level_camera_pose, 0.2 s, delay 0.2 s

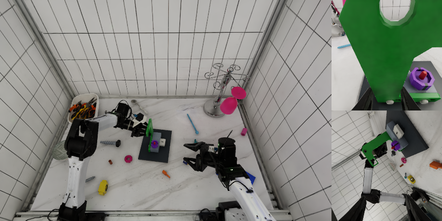R 88 715 365, -82 34 46, 1 81 -59, 61. L -98 817 548, 94 32 -13, -13 0 -99, 38. Camera 893, -1 76 65, 100 1 0
R522679341418534546501581441061 L476704387594532487487500401038

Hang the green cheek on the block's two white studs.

R531682341416546528527581448062 L475704387594532487487499401055
